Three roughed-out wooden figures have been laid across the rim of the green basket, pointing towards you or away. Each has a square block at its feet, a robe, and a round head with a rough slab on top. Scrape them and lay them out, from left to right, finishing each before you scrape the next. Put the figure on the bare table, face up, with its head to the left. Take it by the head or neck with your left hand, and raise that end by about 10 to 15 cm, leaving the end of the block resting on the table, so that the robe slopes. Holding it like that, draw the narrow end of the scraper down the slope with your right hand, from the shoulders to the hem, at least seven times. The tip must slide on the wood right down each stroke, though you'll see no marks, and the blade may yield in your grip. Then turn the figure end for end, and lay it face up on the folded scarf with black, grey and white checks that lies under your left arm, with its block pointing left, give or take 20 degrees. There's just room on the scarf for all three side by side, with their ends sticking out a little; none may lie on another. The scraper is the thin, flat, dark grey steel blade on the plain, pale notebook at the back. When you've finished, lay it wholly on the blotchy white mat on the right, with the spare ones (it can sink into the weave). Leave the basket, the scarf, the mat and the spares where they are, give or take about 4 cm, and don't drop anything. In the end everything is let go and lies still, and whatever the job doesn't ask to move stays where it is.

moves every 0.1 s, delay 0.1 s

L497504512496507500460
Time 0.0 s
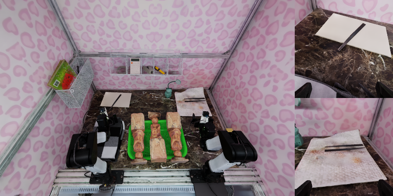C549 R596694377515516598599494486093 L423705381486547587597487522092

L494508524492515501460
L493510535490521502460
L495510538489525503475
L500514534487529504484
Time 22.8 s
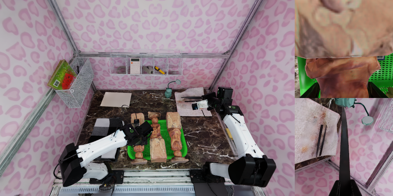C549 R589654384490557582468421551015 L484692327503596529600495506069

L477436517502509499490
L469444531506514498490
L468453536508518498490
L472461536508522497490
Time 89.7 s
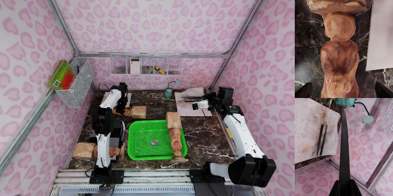C549 R590654384490557581468421552015 L445703397495599513506487599090

L475506497502505482500
L481506499503507481500
L487502500504507483500
L491508501503505487500
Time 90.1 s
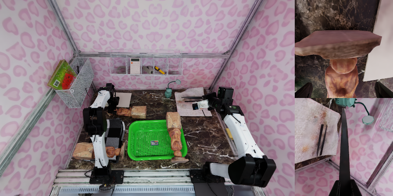C549 R590654384490557581468421552015 L432705398511598516504483598090

L499516500502504490500
L505521500500504492500
L506522499499504493500
L505518499499503494500
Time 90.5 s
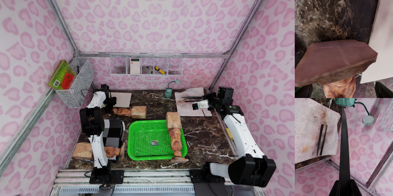C549 R590654384490557581468421552015 L430707399515597519504480598090

L504520497498502495500
L503520496497502496500
L503521495497501496500
L503522495497501496500
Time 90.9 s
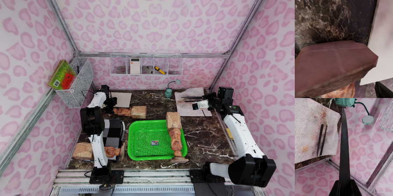C549 R590654384490557581468421552015 L430710400517597520506479598090

L503522495497501496500
L503521496497501496500
L503518495497501496500
L503516493496501496500
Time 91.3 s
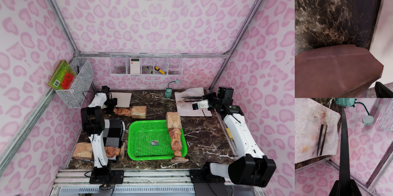C549 R590654384490557581468421552015 L430712401517597520506479598090

L503513493496501496500
L503513493496501496500
L503512493496501496500
L503511493497501496500
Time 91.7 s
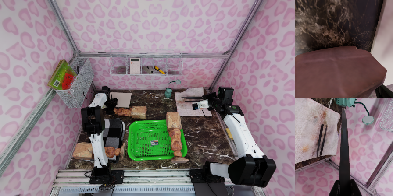C549 R590654384490557581468421552015 L430713401517597520506479598090

L502509494497501496500
L502506495498501497500
L502504497
L502501498
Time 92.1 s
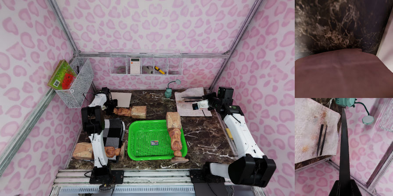C549 R590654384490557581468421552015 L431715400520596518506481598090

L501500498
hold
hold
L500500499500500501460
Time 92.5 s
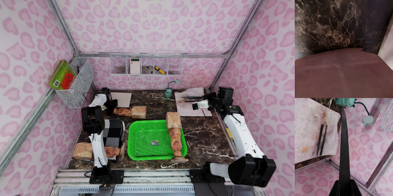C549 R590654384490557581468421552015 L431716399521596518506481598090

L500500499500500501460
L500499500500499501460
L499499500500499501460
L499499500500500501460
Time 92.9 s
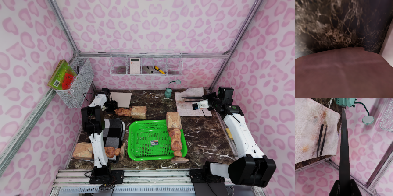C549 R590654384490557581468421552015 L431716399521596517506481598054

L500499500500500501460
R485499501501497499490 L500492499500499504490
R469499501501493498490 L501486499500499508490
R464499501501492498490 L500482499501499510490
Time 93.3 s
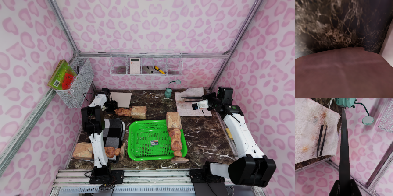C549 R586654384488557581466421551015 L431716399521596517506481598054

R462498501501492498490 L500477499501499512490
R463497502502493498490 L501472500502500512490
R459497503502492497490 L502467500502500513490
R458496505503491497490 L503464500503500513490
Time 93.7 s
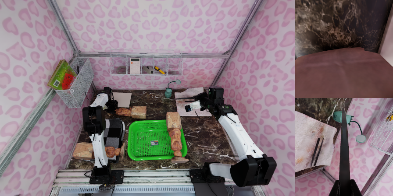C549 R574654383480558579459422547015 L431715399512598517506483598054

R459496507503492497490 L505460499504500513490
R459494508504492498490 L505458499504501512490
R458491508504492498490 L506458500504501512490
R457490508505492498490 L507458501504501512490
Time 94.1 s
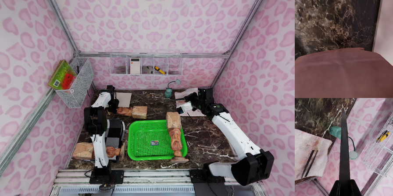C549 R557655383472558576451423540015 L433710398500599516508484598054

R457490508505492498490 L507457501505501512490
R456492508505492498490 L508456500505501512490
R456493508504491498490 L508455500506501512490
R456492508505491498490 L508455500506501512490
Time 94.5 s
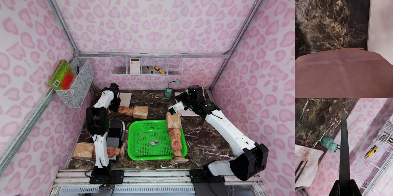C549 R542654383464557574445423533015 L435705399490598516510485598054

R456492507505491498490 L509455500506501512490
R455492507505490497490 L509455499506501512490
R454492507505490497490 L509456499506501512490
R454492507506490498490 L508458499505501511490
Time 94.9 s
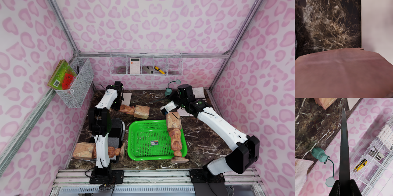C549 R530653384458556571441423526015 L437700399481597517512485598053

R454494506506490498490 L508459499505501510490
R454494506506490498490 L507462498505501509490
R454496508505490498490 L504470499504500506490
R456497508505491498490 L501475499504500504490
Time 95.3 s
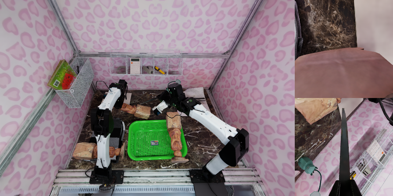C549 R513653385450555567437424516015 L440694398472594519515485598053

R460499508504492498490 L500478500504500503490
R467500506503494498490 L499480501504500502490
R473502507503495499490 L499480501504501502490
R478503506502496499490 L499479501504501502490
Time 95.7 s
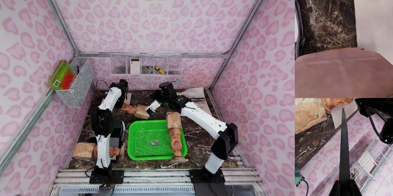C549 R502653386446554564436424510015 L440693398471594519514485598053

R481505506502497499490 L499480501504501502490
R482503506502497499490 L498482501504501502490
R483502504502497499490 L497485502504500501490
R484501505502497499490 L497487502503500500490
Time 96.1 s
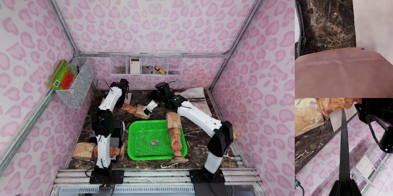C549 R499655387445555563435425509015 L441691398470593519515485598053

R485502504 L498488502503500500490
R486504504 L499491502503500500490
R487505503 L500495503503500500490
R489504503 L500498504
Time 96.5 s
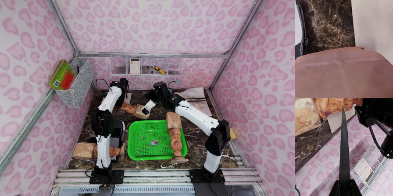C549 R495655388444555562435425508015 L441688397470593521517484597053

R492502504 L500501504
R494500504 L500503503
R495500503 L500503503
R495501503 L500503503
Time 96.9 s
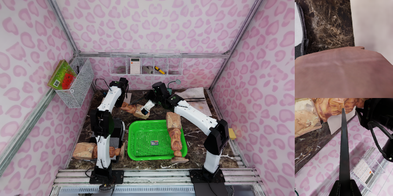C549 R495655388444554562435424507015 L441688397469593521517483597053

R495502503 L500503503
R496502503 L500503503
R497501502 L500503502
L500503502
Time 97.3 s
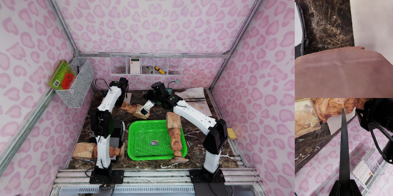C549 R493656388444555562434425507015 L441688397469593521517483597053

R499497501 L500503502
R499497500 L500503501
L500503500
L500503500
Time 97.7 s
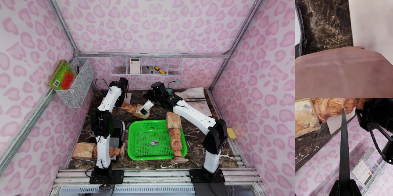C549 R493656388444554562434425506015 L441688398470593522517482597053

L500502499
L500502499
L500502499
L500502499
L500502499
L500502499
L500502499
L500502499
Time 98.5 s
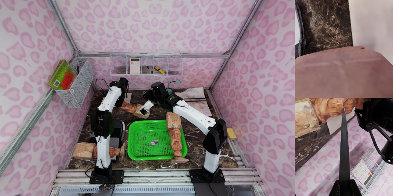C549 R493656388444554562434425506015 L441688398470593523517482597053

R494493505501499501490
R488485510502499503490
R481487513503498503490
R478497511
R475516508498497498490
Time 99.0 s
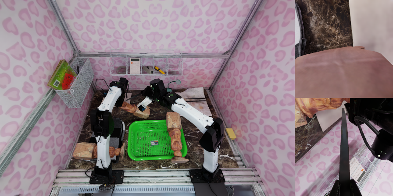C549 R488649393441548565438422502015 L441688398470593522516482597053

R473528507496497497490
R487528503495498496490
R501521500496499496490
R518513497496501497490
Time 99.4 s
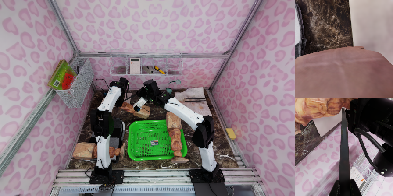C549 R481656395441551562436423502015 L441688398470593522516482597053

R528515495495503496490
R536519492493503494490
R541521491492504493490
R540523491492504493490
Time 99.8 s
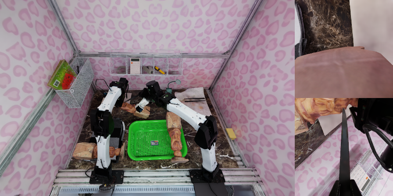C549 R488658395443553563435424505015 L441688398470593522516482597053

R539525490491504493490
R534524490491503493490
R530523489492502493490
R527503485495501497490
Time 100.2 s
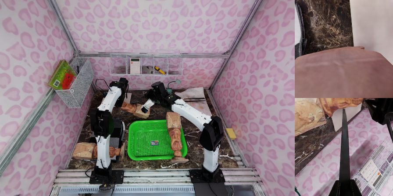C549 R496662395448557564433427511015 L441688398470593522516482597053

R526482480499501500490
R504467483503497503490
R483461489505495505490
R466470496505493505490
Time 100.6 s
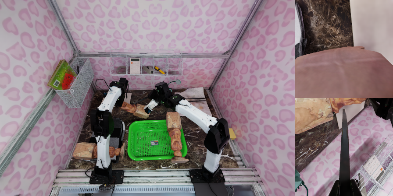C549 R500657392448555565434426510015 L441688398470593522516482597053

R456483499503492504490
R458502502500493501490
R465521505497495498490
R472529506496496497490
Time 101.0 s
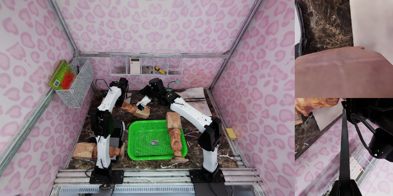C549 R487650393441548565438422501015 L441688398470593522516482597053

R488525503496498497490
R502519500496499497490
R517513497496501497490
R527515495495502496490
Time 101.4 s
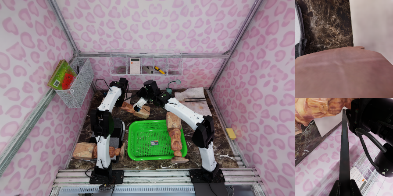C549 R482656395441551563436423502015 L441688398470593522516482597053

R535517492493503495490
R541519491492504494490
R540522491492504493490
R538523490491503493490
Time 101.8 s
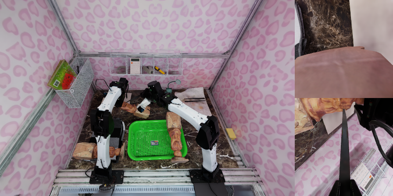C549 R490659395444554564435425506015 L441688398470593522516482597053

R533523489492503494490
R530521489492502494490
R527501484496501497490
R524479481500500501490
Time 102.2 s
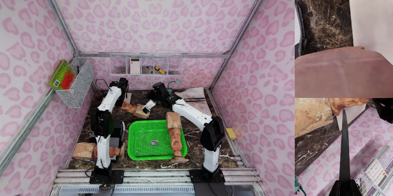C549 R499665395450559564432428514015 L441688398470593522516482597053

R504467483503497503490
R483461489505495505490
R466471497505493505490
R456484500503492504490
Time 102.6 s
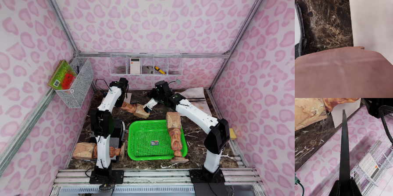C549 R498654392447553566435424508015 L441688398470593522516482597053

R458502502500493501490
R465521505497494498490
R471528505496496497490
R488525503495497497490
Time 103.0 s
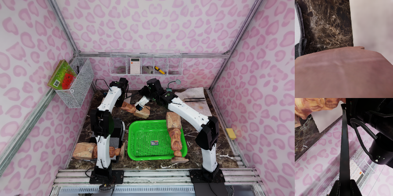C549 R484652394441549564437422501015 L441688398470593522516482597053

R501520499495499497490
R517514496495501497490
R527514495495502496490
R535517492494503495490
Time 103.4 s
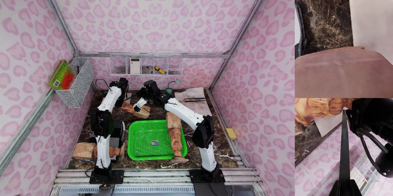C549 R483657395441551563436423503015 L441688398470593522516482597053

R541519491492504494490
R540521491492504494490
R538523490492503493490
R533522490492503494490
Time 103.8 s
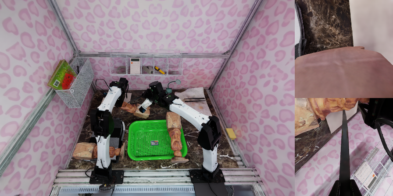C549 R492660395446555564434425508015 L441688398470593522516482597053

R529519489492502494490
R526499485496501498490
R525478481500500501490
R510469479502498503490
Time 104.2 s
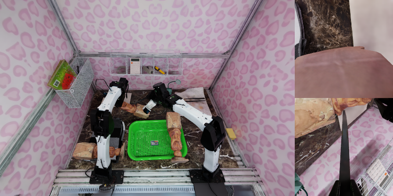C549 R500663393450559564432428513015 L441688398470593522516482597053

R493467482503495504490
R486479487502495503490
R485488489500495501490
R488497491499496500490
